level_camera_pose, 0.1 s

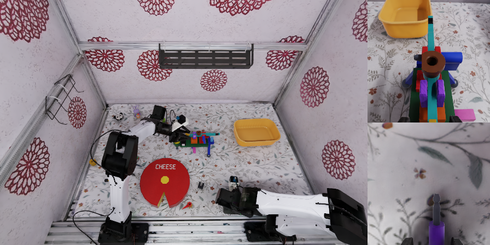R 217 864 232, 1 96 26, 100 0 -5, 32. L 22 756 543, 92 40 1, 1 -1 -100, 33. Camera 885, 0 77 64, 100 0 0
R554716308501596526600500495032 L505689386592540501501499400033

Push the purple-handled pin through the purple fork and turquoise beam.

R555717308502596526600499495033 L506691386591542501502499400034
